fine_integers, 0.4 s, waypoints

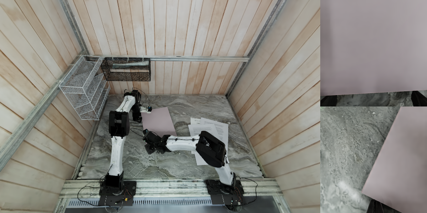R 245 137 14, 35 39 -86, 60 -79 -12, 0. L 489 228 19, 3 -13 -99, -99 -13 -1, 93. Camera -126 72 876, 65 -1 -76, -1 -100 1
24479,13742,1430,-26568,-8452,-6702,0,48934,22804,1934,22987,-20173,1695,9320

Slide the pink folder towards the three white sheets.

26219,12261,2117,-27813,-5441,-7623,0,48406,17242,2482,20067,-22005,1855,9320
